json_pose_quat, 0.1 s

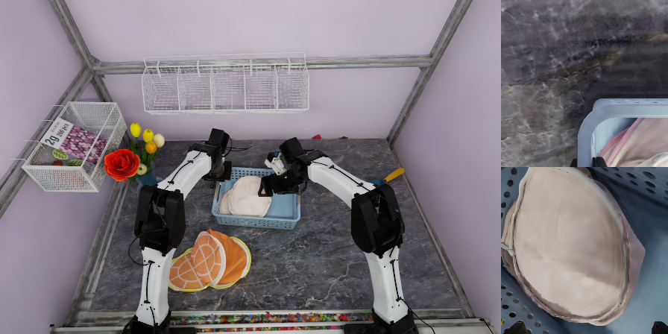R 432 -22 89, 12 52 -85, 38 -81 -44, 79. L 510 158 85, 39 -4 -92, -9 -100 0, 8. Camera -101 49 892, 63 0 -78, -2 -100 -1
{"right": {"position": [0.432, -0.022, 0.089], "rotation": [0.254, -0.945, -0.174, -0.110], "gripper": 0.079}, "left": {"position": [0.510, 0.158, 0.085], "rotation": [0.009, 0.979, -0.046, 0.197], "gripper": 0.008}}

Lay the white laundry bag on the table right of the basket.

{"right": {"position": [0.435, -0.016, 0.062], "rotation": [0.238, -0.950, -0.170, -0.105], "gripper": 0.080}, "left": {"position": [0.509, 0.158, 0.083], "gripper": 0.000}}
